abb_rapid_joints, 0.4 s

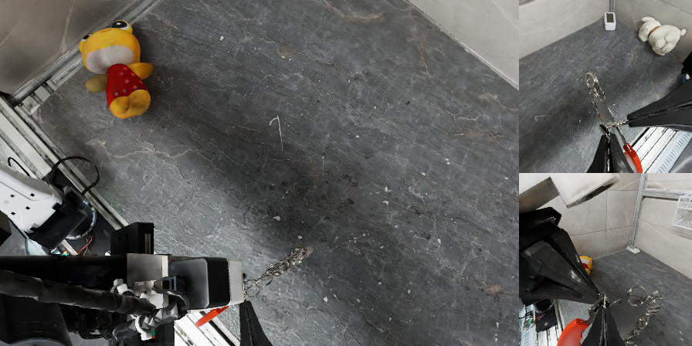R joints 77 46 50 -14 16 2, 119 -15 352, 49 86 -16, 87 -50 2, 1. L joints -87 68 86 -63 -35 -30, 118 27 348, 60 -53 -60, -66 -75 0, 5. Camera 145 -2 750, 19 18 -97, 70 -71 0
T_ROB_R: MoveAbsJ [76.6,46.1,50.0,-13.8,16.5,1.7], vmax, fine, tool0;
T_ROB_R: g_MoveTo 1.1;
T_ROB_L: MoveAbsJ [-86.8,68.0,85.9,-63.5,-35.3,-30.2], vmax, fine, tool0;
T_ROB_L: g_MoveTo 4.6;

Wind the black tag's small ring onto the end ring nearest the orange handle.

T_ROB_R: MoveAbsJ [76.4,46.0,50.0,-13.3,15.3,2.0], vmax, fine, tool0;
T_ROB_R: g_MoveTo 0.0;
T_ROB_L: MoveAbsJ [-86.8,68.2,86.0,-63.7,-35.3,-30.2], vmax, fine, tool0;
T_ROB_L: g_MoveTo 19.6;
